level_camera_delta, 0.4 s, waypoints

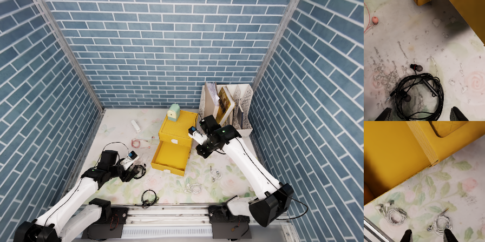R 109 665 363, -23 94 24, 71 -1 71, 32. L -251 809 326, 47 77 43, 69 -2 -72, 57. Camera 891, 1 77 64, 100 -2 0

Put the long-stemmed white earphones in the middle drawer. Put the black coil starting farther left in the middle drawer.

R509587375493441485501 L480520529491541517501
